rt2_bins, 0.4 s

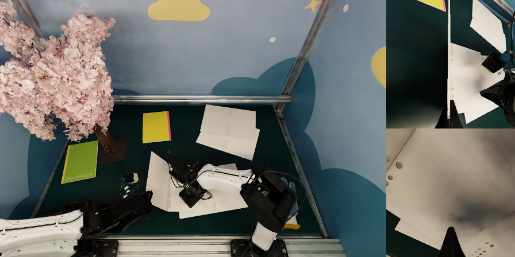R 192 -66 37, 8 6 -99, 69 -72 1, 0. L 175 98 115, 72 -35 -60, -2 -87 49, 2. Camera -130 -63 885, 63 -1 -78, 0 -100 1

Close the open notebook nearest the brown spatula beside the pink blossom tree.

0 128 128 129 129 128 128 255 128 127 128 128 127 128 255
